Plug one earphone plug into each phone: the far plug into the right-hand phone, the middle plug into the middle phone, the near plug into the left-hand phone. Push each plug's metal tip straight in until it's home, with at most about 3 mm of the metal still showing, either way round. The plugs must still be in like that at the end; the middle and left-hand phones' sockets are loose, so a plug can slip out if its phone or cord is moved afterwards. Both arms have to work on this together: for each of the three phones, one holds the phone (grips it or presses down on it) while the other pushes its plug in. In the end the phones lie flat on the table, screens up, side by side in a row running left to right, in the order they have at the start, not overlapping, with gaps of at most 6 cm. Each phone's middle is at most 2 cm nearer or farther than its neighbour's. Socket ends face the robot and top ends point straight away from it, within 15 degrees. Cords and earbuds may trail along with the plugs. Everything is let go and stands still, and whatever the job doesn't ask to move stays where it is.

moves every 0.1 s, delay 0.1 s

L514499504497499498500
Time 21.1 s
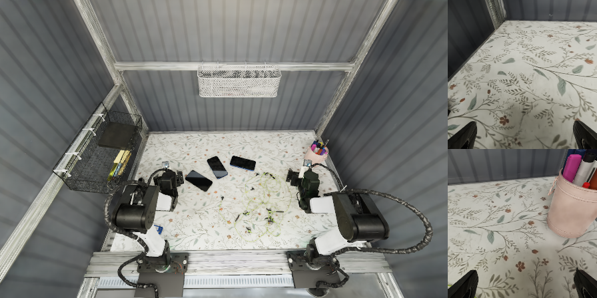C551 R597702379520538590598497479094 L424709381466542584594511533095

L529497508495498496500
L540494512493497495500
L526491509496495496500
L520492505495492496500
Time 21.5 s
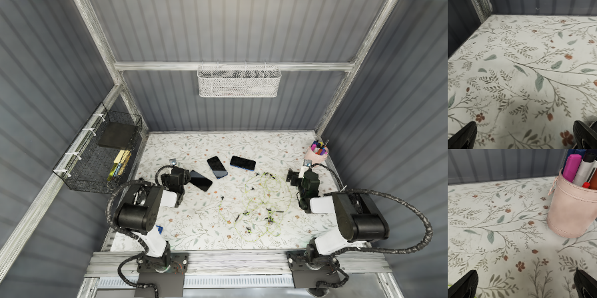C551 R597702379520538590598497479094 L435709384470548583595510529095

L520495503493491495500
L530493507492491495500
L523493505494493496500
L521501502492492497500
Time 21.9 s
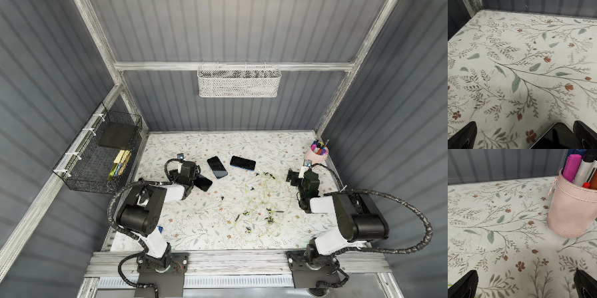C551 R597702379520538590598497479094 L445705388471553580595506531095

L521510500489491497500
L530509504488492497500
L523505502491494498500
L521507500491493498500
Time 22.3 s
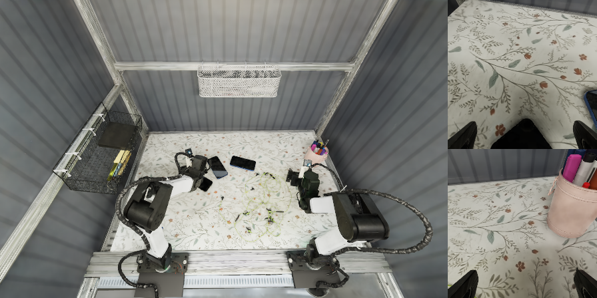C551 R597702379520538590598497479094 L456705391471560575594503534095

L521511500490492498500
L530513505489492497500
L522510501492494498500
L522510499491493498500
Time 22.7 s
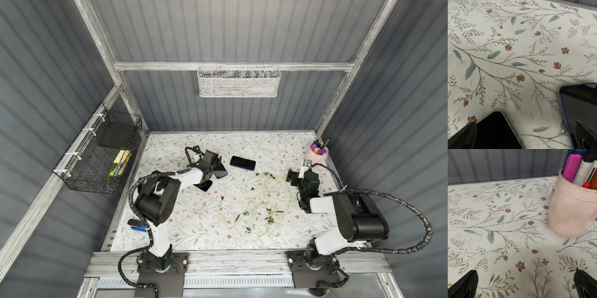C551 R597702379520538590598497479094 L466706394472567569593501537095

L523513499490493498500
L529513505490493498500
L523512501491495499500
L518513496491496499500
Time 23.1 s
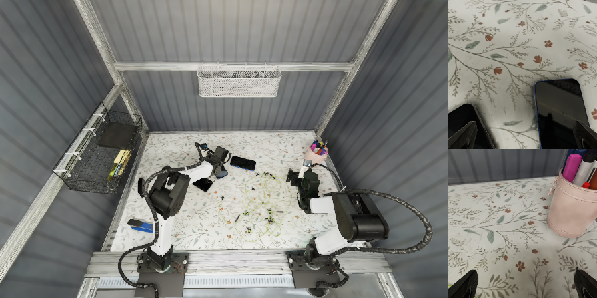C551 R597702379520538590598497479094 L476708397472572563591499541095

L513512496491496499500
L513511499492496499500
L513510499493496499500
L510509497494497500500
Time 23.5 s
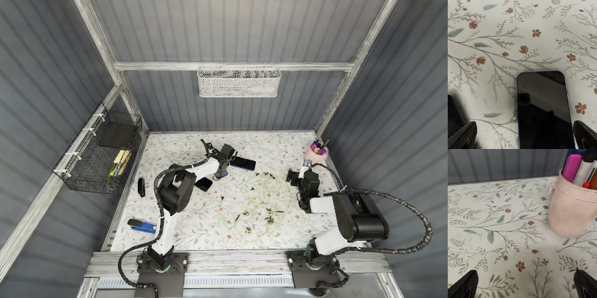C551 R597702379520538590598497479094 L482710398473576559590499543095

L509508496494498501500
L507508496495498501500
L506508497495498501500
L506508497495498501500
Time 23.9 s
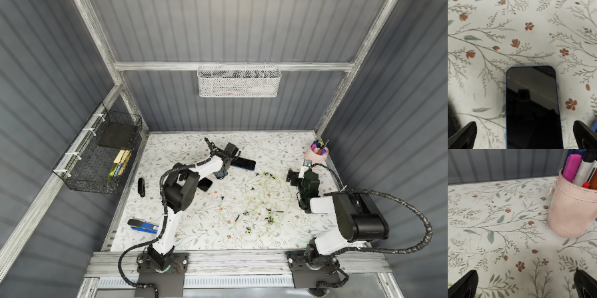C551 R597702379520538590598497479094 L486711398473578556590499544095

L506507498495498501500
L504507497496498501500
L501506496497499502500
L498506496497499502500
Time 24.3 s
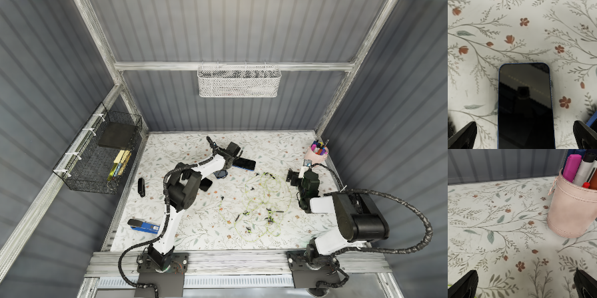C551 R597702379520538590598497479094 L488712398474580554589498545095

L498506497497499502500
L498505497497499502500
L498505497497499502500
L498504497498499502500
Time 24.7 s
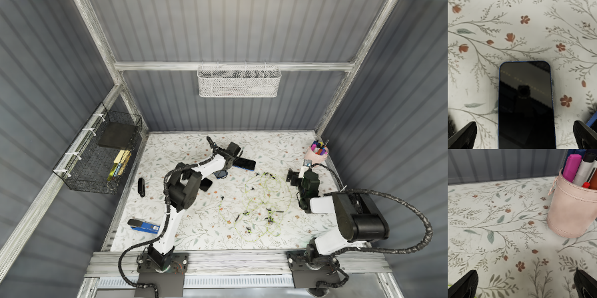C551 R597702379520538590598497479094 L488712398473580553589499546095

L498502498
hold
hold
hold
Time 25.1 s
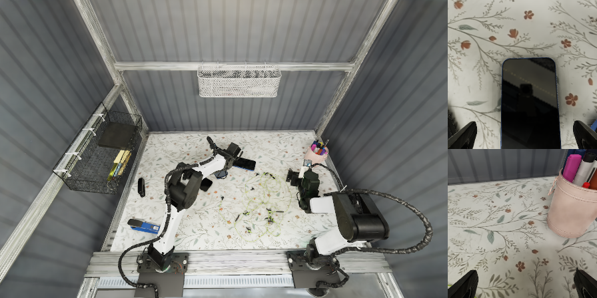C551 R597702379520538590598497479094 L488713397472581552589501546095

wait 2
L500506504
L500510506501499500500
L500513508
L500512508503499499500
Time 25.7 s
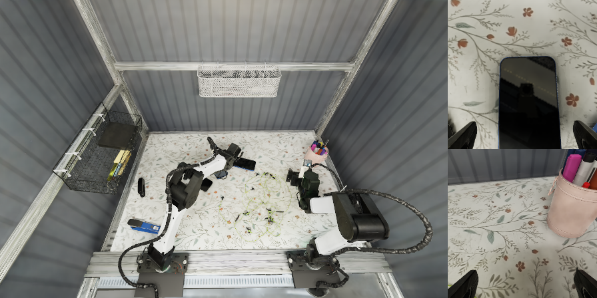C551 R597702379520538590598497479094 L488716397472581551589502546095

L501506508503499499500
L501504507504500499500
L500506505
L499509503
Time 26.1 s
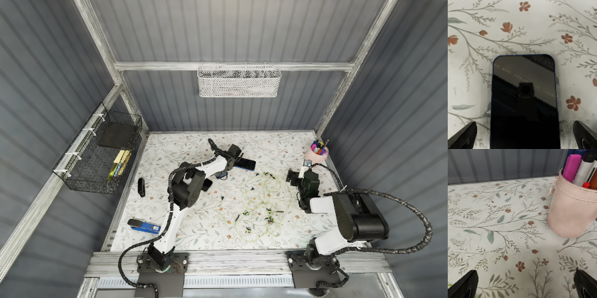C551 R597702379520538590598497479094 L489718399472581552589500546095

L498512501
L496511499
L496509499
L495506499
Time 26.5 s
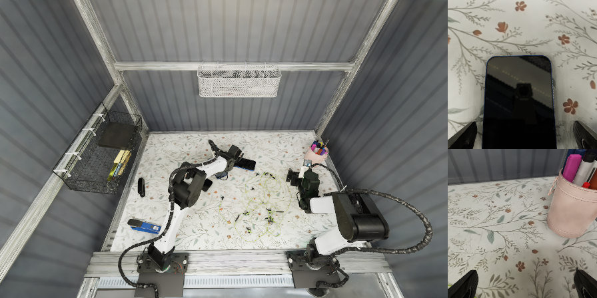C551 R597702379520538590598497479094 L490720400473580553589499546095

L496505499
L496505499
L496505498
L496504498
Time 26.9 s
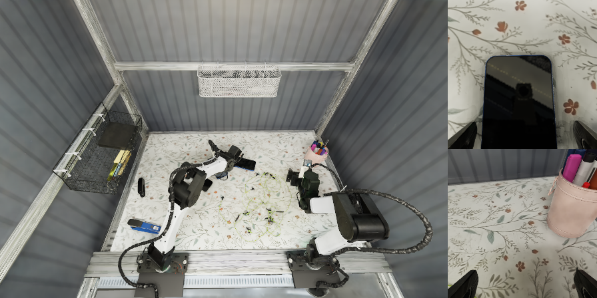C551 R597702379520538590598497479094 L490720400473580554589499546095

L497503499
hold
hold
hold
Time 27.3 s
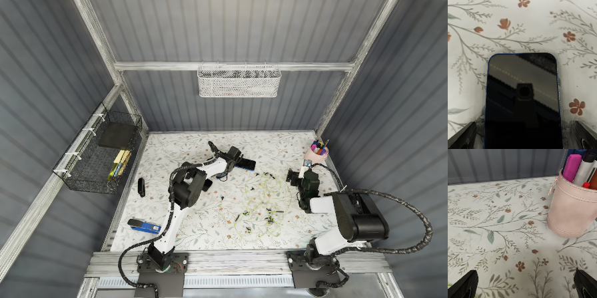C551 R597702379520538590598497479094 L489721399472580553589500546095

hold
hold
L499500500499500500462
L499500500499500500462
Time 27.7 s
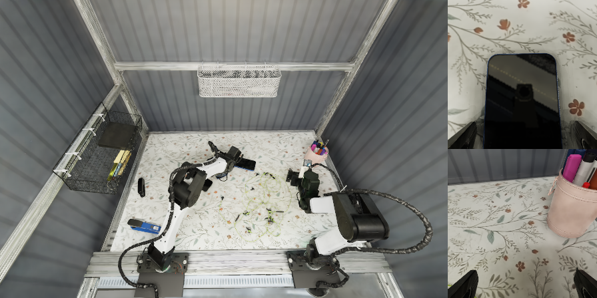C551 R597702379520538590598497479094 L489721399472580554589499547085

L499500500499500500481
L500500500499500500486
L500500500499500500486
L500500500499500500486
L501482499499504500490
L501465497499509500490
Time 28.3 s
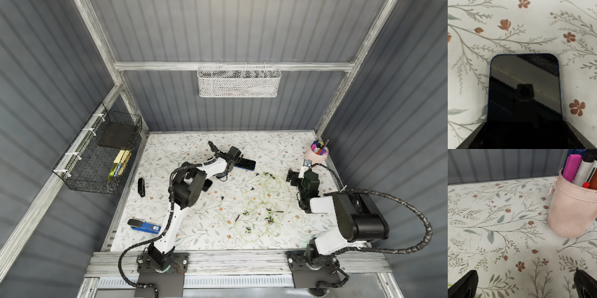C551 R597702379520538590598497479094 L489721399472580554589500546071

L504464495500517500490
L508464494501523498490
L512468496504527497490
L518471502506528495490
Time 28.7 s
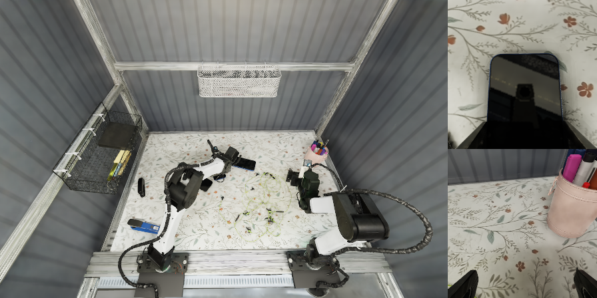C551 R597702379520538590598497479094 L487720395476583551594507533071

L519477507508524494490
L519480509508519493490
L519482509508515492490
L520485508507513492490
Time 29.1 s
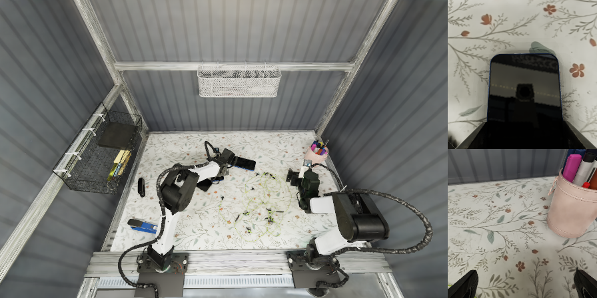C551 R597702379520538590598497479094 L487720394485583554599508514071

L520487506506512492490
L520489505506511492490
L519491504505511492490
L518491504504509492490
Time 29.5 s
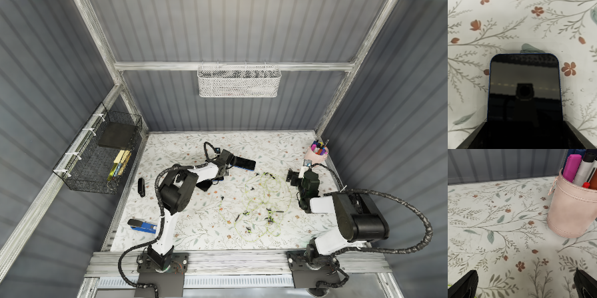C551 R597702379520538590598497479094 L488720394490582557600507506071

L516491504504506492490
L514491504504504492490
L514491504504504492490
L514491504504504492490
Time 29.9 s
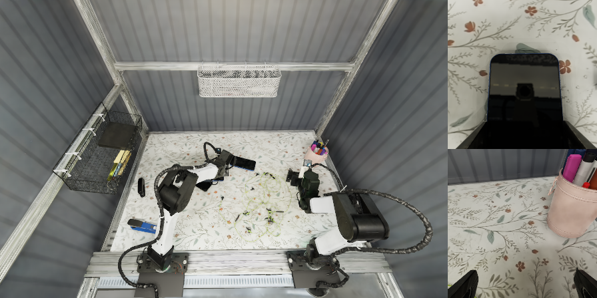C551 R597702379520538590598497479094 L489720394492582557600507504071

L514491504504504492490
L514491504504504492490
L514490504504504492490
L515495503502504496490
L516499502500504500490
L516502502500504500490
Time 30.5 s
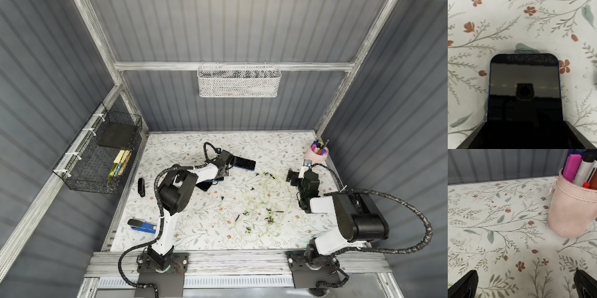C551 R597702379520538590598497479094 L489720394492582557600507503071

L514504503500504499490
L512504501500504498490
L512504500500504498490
R487499505497493499500 L512503500500504498514
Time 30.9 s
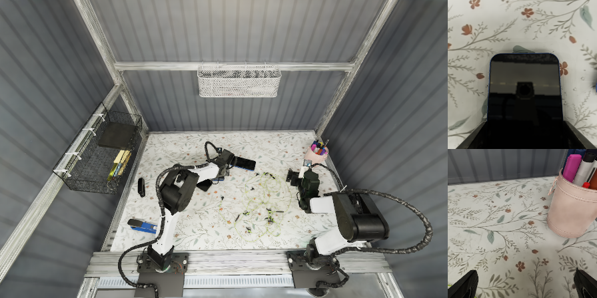C551 R597702379520538590598497479094 L490720395491582557600509503071

R474498509495485497500 L512504500500504498514
R466496513493481496500 L512488500500503498511
R464492514494480496500 L512471500501503497500
R466492512494481496500 L511456500501502497500
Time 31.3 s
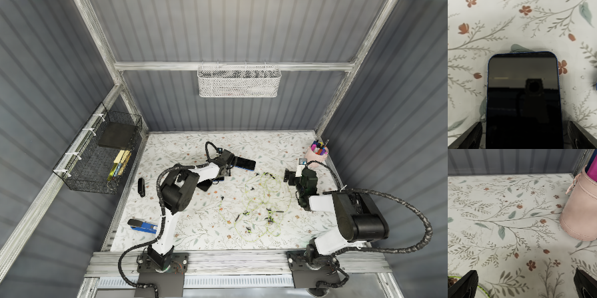C551 R592703382511543590599494490094 L490721395491582556600509502084

R463493512493479496500 L508460501502502497500
R459493513492476496500 L506465501502501497500
R455493514492474495500 L497469495504493496510
R453496512490473495500 L489471491505485496510
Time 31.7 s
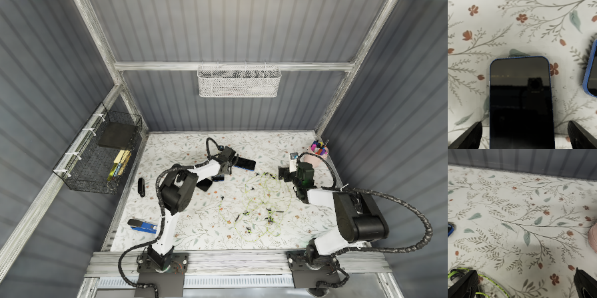C551 R581700387495548588599491510094 L491717394491584554599510501086

R452503510488472494500 L481469487506478495505
R453508508487472494500 L476470485507473495500
R454512507487472494500 L472474483507471496500
R454514505487472495500 L470478482506469497500
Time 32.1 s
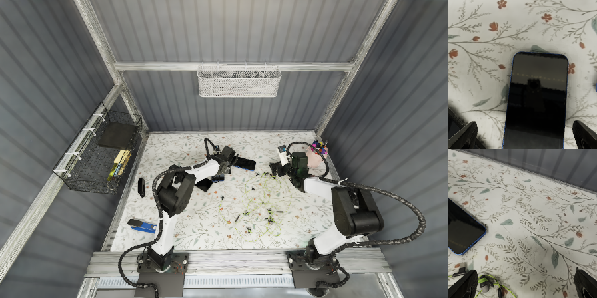C551 R568698393477555580593487536094 L486713391483583553598509518094

R453516505487472495500 L469482480506469497500
R453517505487472495500 L469483480506469497500
R453519504487472495500 L468484480507469497500
R454521503487472495500 L468486480507468497500
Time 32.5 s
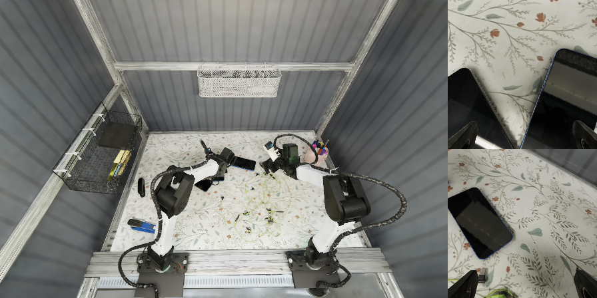C551 R555701398461564566580488559094 L479713387470583548590508544094

R455522501487472495500 L467489480507468498500
R455522500487471495500 L465492480507468498500
R458521498487473495500 L465494481507469499500
R463519496488475496500 L467496481506472500500
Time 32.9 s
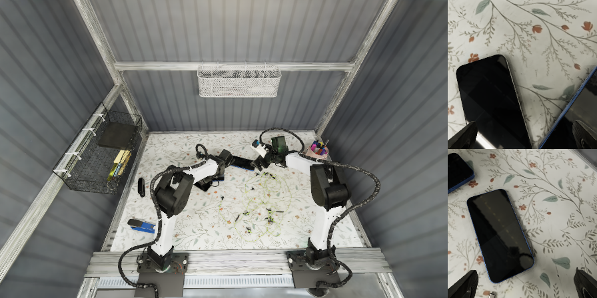C551 R542706404450572548561490578094 L471713382460582541574504567094

R470518492488479497500 L472496483505476500500
R481514488490485498500 L479495487504483501500
R484513488491487498500 L485495490503489501500
R485511489492489499500 L489494493502493502500
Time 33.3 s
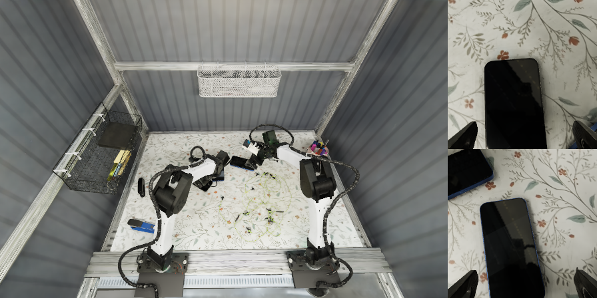C551 R534710406446577534546493588094 L466714379454581535560500580094

R483509493493489500500 L491494494502495502500
R484509492493490500500 L491494494501496502500
R485509491492491500500 L491494495501497503500
R486508492493491500500 L492494496501498502500
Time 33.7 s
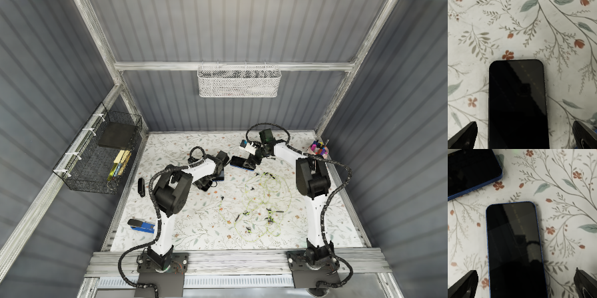C551 R531712406445579528539495592094 L465714378452581534557500582094

R486508492493492500500 L495494497
R487509491493492500500 L497494499
R490508490493493500500 L500493501
R492507490494495501500 L501493502
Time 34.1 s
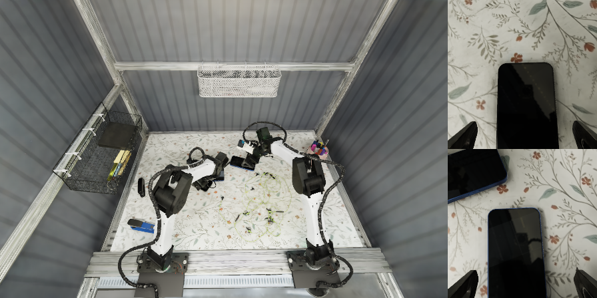C551 R528713407445580523534496594094 L463714377450580533556501583094

R494506489494496501500 L501496501
R495505490495497501500
R495505491495497501500
R494504492496497502500
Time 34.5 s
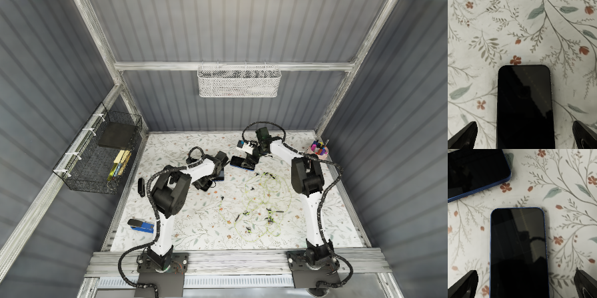C551 R528713407445581521533498594094 L463712377450580534556500583094

R495504493496498502500
R496503495497498501500
R498501497
hold
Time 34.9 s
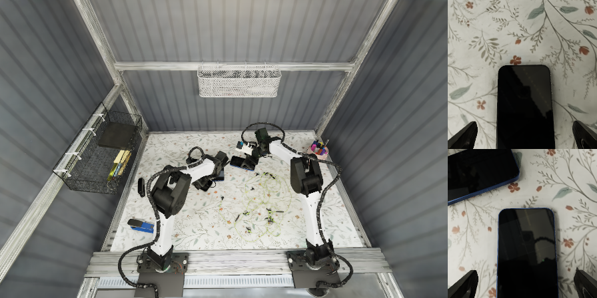C551 R527714405443581517531501595094 L463712377450580534556500583094

hold
hold
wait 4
R499503502501500500500 L501507501
R498507503502500500500 L501513501
